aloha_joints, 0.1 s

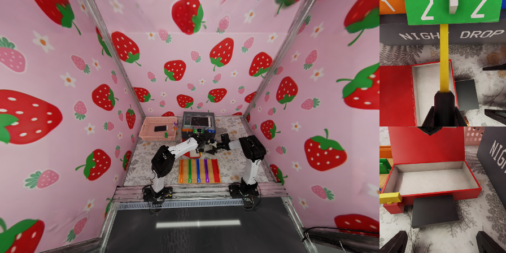R joints 13 117 49 13 -62 -51, 338 -80 26, 9 92 -38, 100 -10 1, 82. L joints -51 110 89 -47 -23 -40, 332 9 116, 52 0 -85, -9 -99 -5, 20. Camera -119 87 893, 63 -2 -77, -3 -100 0
[-0.883, 1.923, 1.548, -0.813, -0.407, -0.696, 0.21, 0.227, 2.047, 0.862, 0.232, -1.075, -0.898, 0.87]

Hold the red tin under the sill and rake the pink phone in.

[-0.935, 1.838, 1.503, -0.857, -0.429, -0.759, 0.00, 0.222, 2.060, 0.885, 0.196, -1.130, -0.925, 0.88]
